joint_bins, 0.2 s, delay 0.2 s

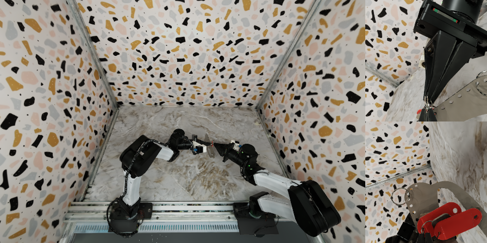R joints 19 67 15 39 -24 101, 295 -130 156, 71 68 -21, -34 7 -94, 2. L joints -39 113 51 57 48 49, 294 -88 164, 6 -100 -5, -70 0 -71, 2. Camera -144 77 874, 64 -3 -76, -1 -100 3

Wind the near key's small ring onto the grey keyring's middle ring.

120 131 132 128 113 124 0 127 130 130 135 128 126 0
